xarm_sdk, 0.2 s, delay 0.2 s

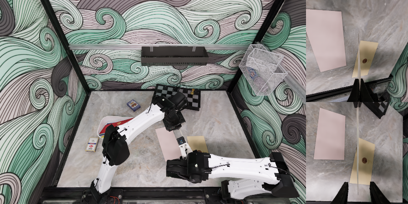R 143 -126 174, 65 -18 -74, 22 -88 41, 36. L 292 -83 181, 9 -39 -92, 24 -89 40, 1. Camera -128 53 884, 65 0 -76, -1 -100 0
right.set_servo_cartesian([143.2, -125.7, 174.1, 151.0, -32.5, 30.7])
right.set_gripper_position(333)
left.set_servo_cartesian([292.3, -83.1, 180.7, 156.6, 0.7, 14.9])
left.set_gripper_position(11)

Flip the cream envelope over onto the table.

right.set_servo_cartesian([163.6, -127.7, 151.2, 153.3, -30.2, 29.9])
right.set_gripper_position(296)
left.set_gripper_position(0)
